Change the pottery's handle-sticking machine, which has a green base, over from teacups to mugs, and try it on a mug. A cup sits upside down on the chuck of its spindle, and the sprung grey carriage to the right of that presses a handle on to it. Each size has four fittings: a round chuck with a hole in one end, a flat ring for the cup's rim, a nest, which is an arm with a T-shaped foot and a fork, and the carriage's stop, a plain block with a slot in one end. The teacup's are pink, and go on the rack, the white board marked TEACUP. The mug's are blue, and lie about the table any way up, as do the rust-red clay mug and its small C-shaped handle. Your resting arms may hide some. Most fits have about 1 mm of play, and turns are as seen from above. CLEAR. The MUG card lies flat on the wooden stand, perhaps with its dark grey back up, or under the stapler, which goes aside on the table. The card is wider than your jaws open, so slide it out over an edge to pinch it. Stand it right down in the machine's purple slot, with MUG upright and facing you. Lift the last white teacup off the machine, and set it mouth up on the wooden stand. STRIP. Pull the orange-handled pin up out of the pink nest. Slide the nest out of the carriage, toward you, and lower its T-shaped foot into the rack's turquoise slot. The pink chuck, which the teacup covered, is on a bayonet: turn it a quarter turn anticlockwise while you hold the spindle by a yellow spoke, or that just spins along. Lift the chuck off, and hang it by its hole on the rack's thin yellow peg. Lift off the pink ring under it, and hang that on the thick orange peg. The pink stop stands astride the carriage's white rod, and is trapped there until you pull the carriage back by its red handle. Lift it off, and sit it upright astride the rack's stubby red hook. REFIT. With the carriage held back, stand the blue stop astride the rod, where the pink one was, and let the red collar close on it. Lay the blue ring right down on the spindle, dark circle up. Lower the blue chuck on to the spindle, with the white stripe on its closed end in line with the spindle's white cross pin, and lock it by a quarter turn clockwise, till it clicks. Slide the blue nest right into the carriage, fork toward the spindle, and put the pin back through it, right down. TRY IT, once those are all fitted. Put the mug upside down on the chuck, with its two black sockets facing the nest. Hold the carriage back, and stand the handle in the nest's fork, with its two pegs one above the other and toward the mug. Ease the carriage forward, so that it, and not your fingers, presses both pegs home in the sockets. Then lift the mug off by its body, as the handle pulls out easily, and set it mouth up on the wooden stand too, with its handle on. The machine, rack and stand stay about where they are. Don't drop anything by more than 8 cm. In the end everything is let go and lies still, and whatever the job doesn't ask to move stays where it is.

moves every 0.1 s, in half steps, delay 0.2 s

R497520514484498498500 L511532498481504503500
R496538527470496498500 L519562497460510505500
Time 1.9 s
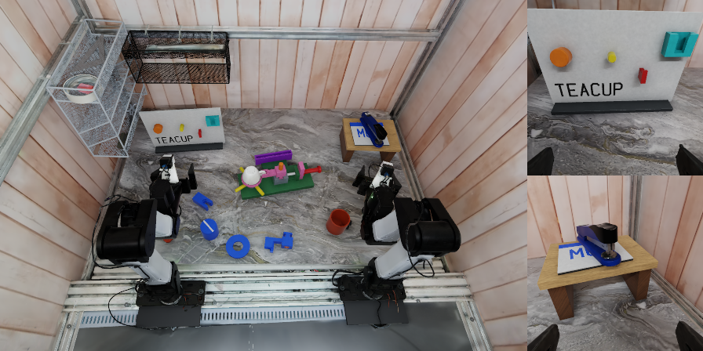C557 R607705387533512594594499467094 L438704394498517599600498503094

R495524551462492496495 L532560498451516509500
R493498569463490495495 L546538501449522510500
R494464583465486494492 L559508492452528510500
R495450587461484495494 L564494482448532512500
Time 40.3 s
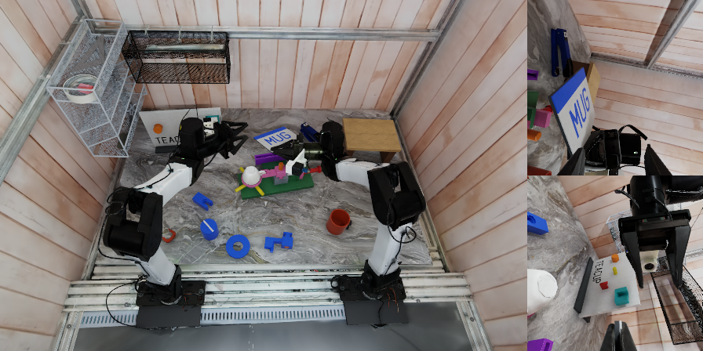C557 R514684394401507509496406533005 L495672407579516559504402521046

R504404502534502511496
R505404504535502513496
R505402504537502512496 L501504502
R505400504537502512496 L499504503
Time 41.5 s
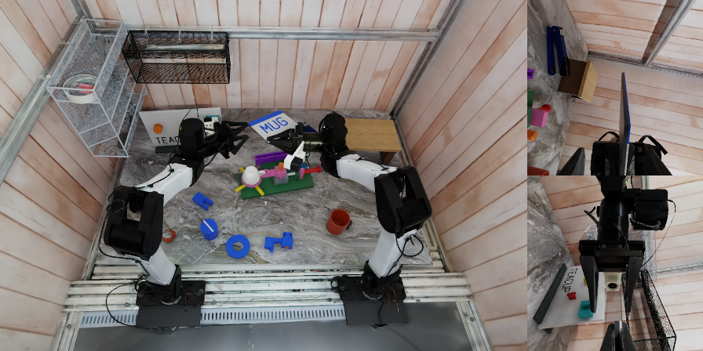C557 R512668392400499508502401516005 L495671407580514558502402520046

R499520503493500497496
R499520503493500497496
R498518501493500497496
R500514500
R500510500
R502506499
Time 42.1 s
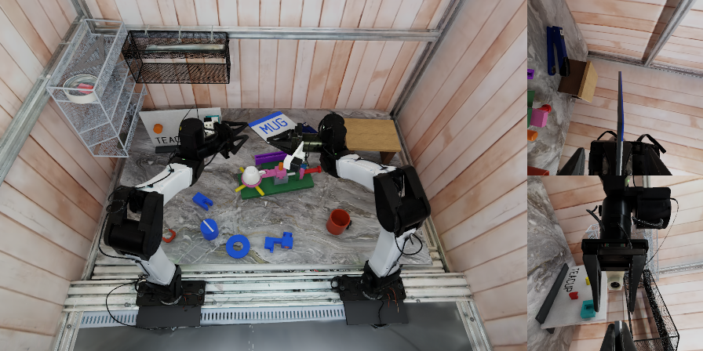C557 R512670392400500508501402518005 L495671407580514558502402520046

R500504500
hold
hold
hold
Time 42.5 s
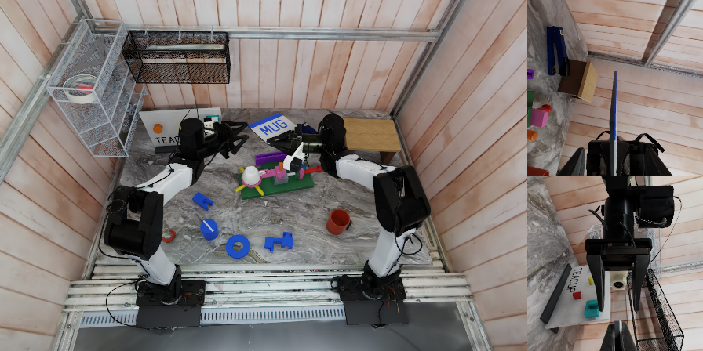C557 R512671392400501508501402519005 L495671407580514558502402520046

hold
L514504507501504497500
L526508514501508494500
L529506515501510494500
L530492516504508495500
L533476510508506495500
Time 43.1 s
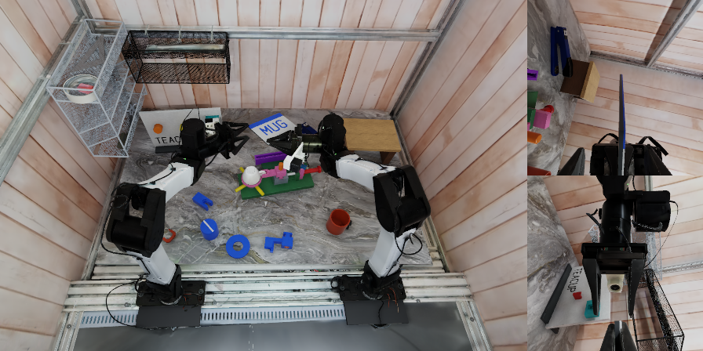C557 R512671392400501508501402519005 L496675409581515557502403523046

L534470511511504495500
L526476507508502495500
L520482508505500497500
L519484511
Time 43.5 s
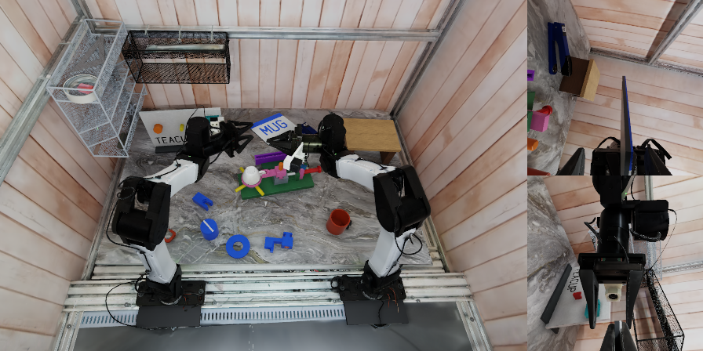C557 R512671392400501508501402519005 L500675411582514555502403522046

L520482513505500497500
L520486513
L519488511
L515488509
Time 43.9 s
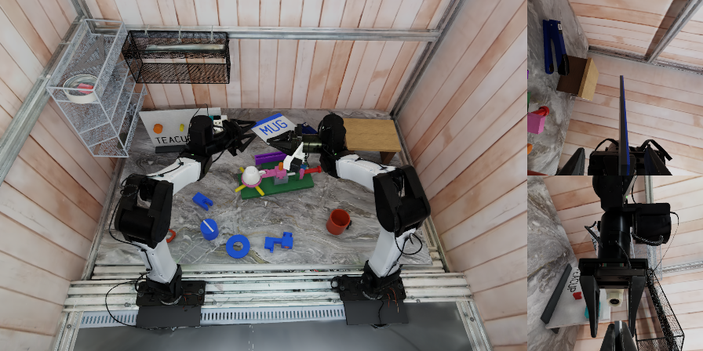C557 R512671392400501508501402519005 L502675412583514554502402521046

L512486507
L509484506
L509484506
L508484504
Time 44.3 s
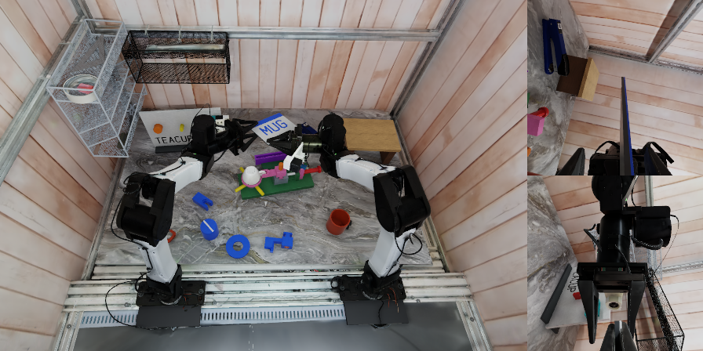C557 R512671392400501508501402519005 L503675413583514554502402522046

L507488503
L504492502
L501494502
L501496502
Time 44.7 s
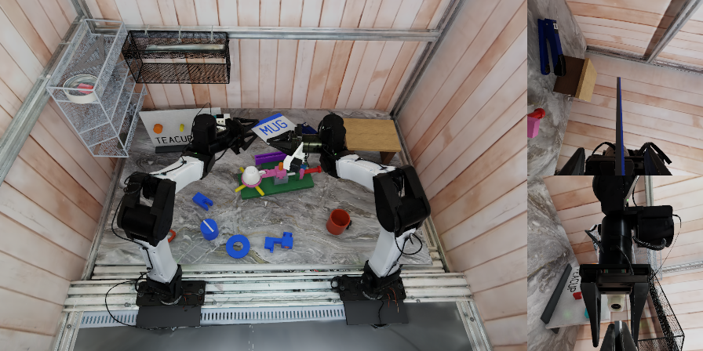C557 R512671392400501508501402519005 L504674413583513554501402521046

hold
hold
hold
L500502500500500500460
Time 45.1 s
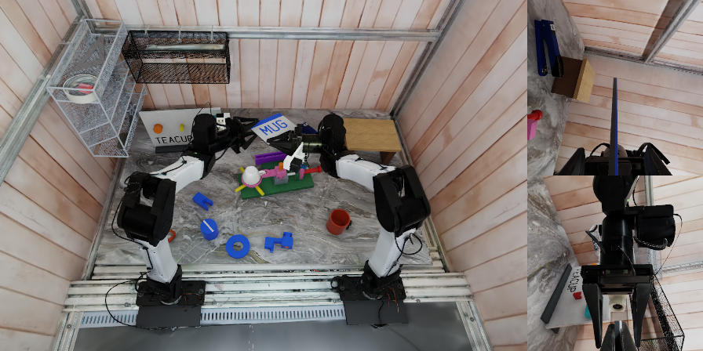C557 R512671392400501508501402519005 L504673413583512555500402520046

L500502500500500500460
L500502500500500500476
hold
hold
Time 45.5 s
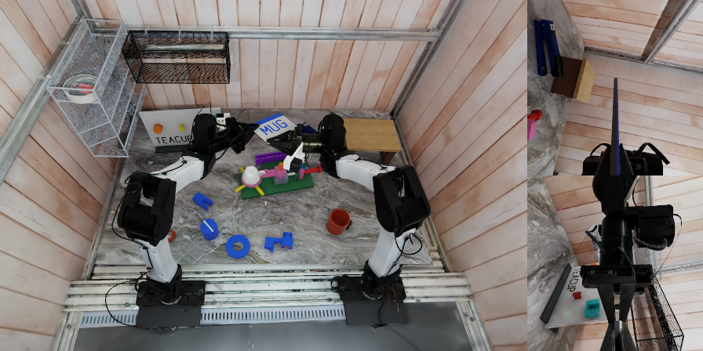C557 R512671392400501508501402519005 L504673413583512555500402520005

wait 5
R500500500500500500540
R500500500500500500540
R499500498500500500528
R500498500 L499496498
R500500500 L499496498
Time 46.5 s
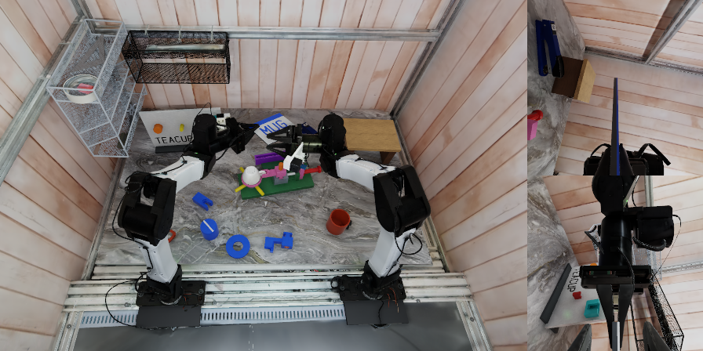C557 R512671392400501508501402519043 L504674414583512555500402521005

L499496498
L499496498
R518498491500496500500 L499496498
R535498484503492501500 L501496497
R559498485501494502500 L493496490507504507497
R578498484 L488498482513508513497
R574490482501498502500 L494474487535514520497
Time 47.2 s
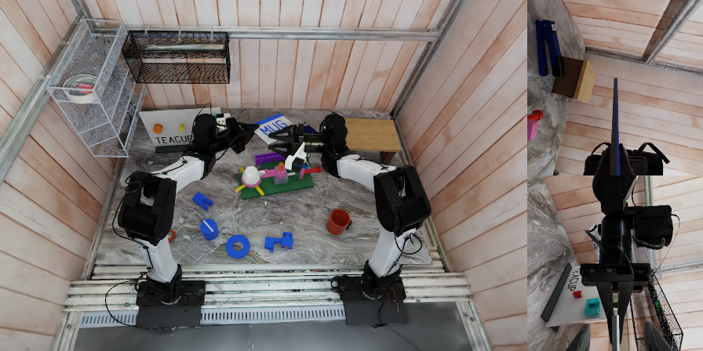C557 R514672393400501508501402519044 L504674414583512555501402520005

R564480482503500501500 L505448489555520526497
R536478479 L511440502580526531497
R516482477 L518438512598530536497
R505492478 L518474517607532539497
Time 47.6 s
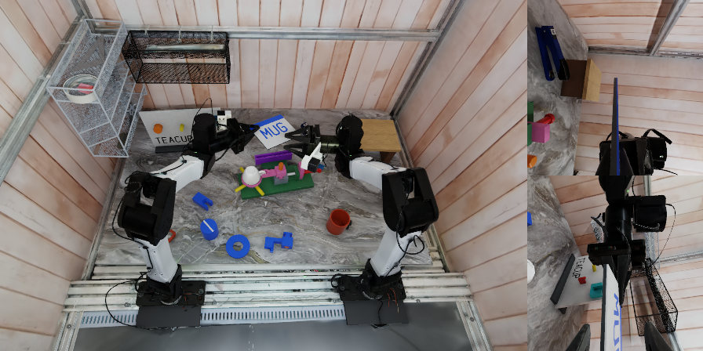C557 R527672394401501512502402519044 L505671412585511551513401499005

R501496480 L519516518608530541497
R501496480 L517548515608530541497
R502496482 L516552513612530539497
R502494484 L513550508616530534497
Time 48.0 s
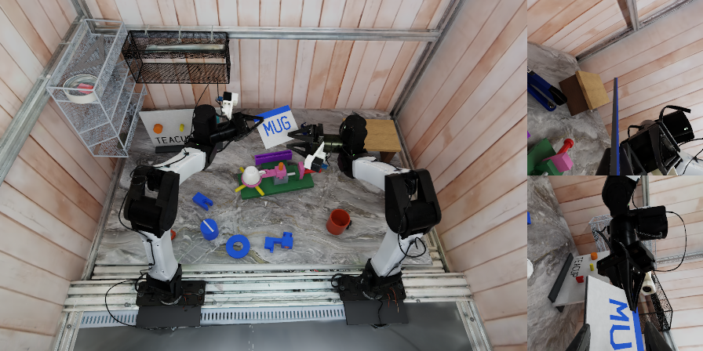C557 R527671394401500511502402518044 L510670414591505541527417450005

R501496490 L511546505618530530497
R499498496 L507548503612526525497
L504550502605524522497
L501548504586520515497
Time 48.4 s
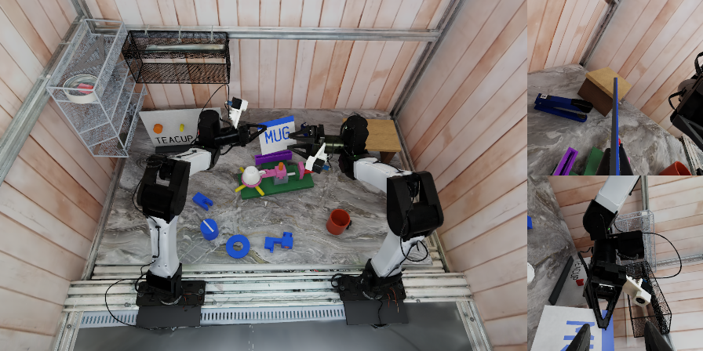C557 R528670392400500510501402518044 L513681415596502529527457414005

L498544508570516512497
L497544507545510506497
L496544505525506505497
L494530502514504503497
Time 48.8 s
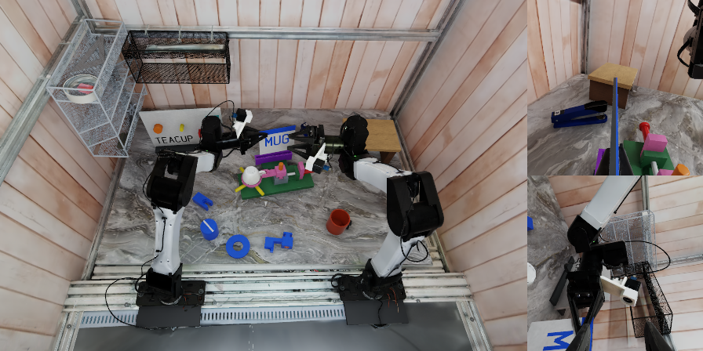C557 R528671392400501510501402519044 L513689414597500522522489403005

L494518502506504501497
L494510502
L493508504
L493510504
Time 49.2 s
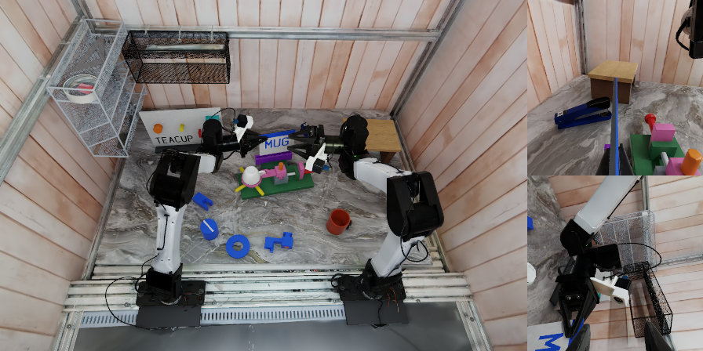C557 R528671392400501510501402519044 L514693414598500520520497402005

L493512504
L493510504
L498506504
hold
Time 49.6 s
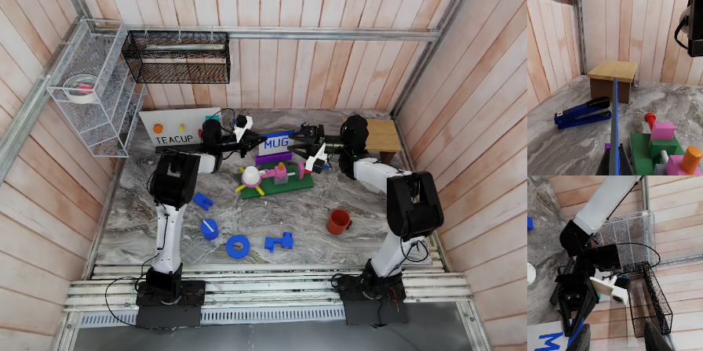C557 R528671392400501510501402519044 L513694414598500520520497402005

hold
hold
hold
hold
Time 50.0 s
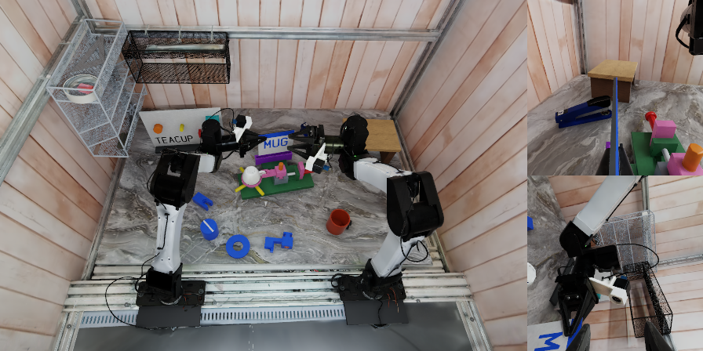C557 R528671392400501510501402519044 L513694415598500519519497402005

L497504502499498503497
L493508504501498504497
L493514504
L495516503
L497514502
L497518502
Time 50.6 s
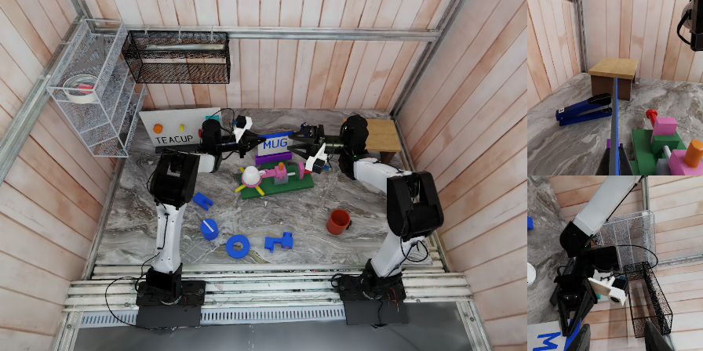C557 R528671391400501509501402519044 L512695415598501520520498402005

L497520502
L497518502
L498518501
L498510501
